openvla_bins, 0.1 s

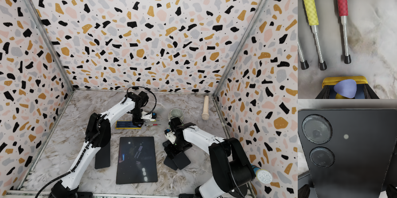R 157 303 821, -3 68 74, 86 -36 36, 100. L -59 160 945, 12 67 73, 3 73 -68, 46. Camera 831, 3 -68 -74

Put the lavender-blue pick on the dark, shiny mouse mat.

128 128 128 128 128 128 243 128 128 128 128 128 128 113
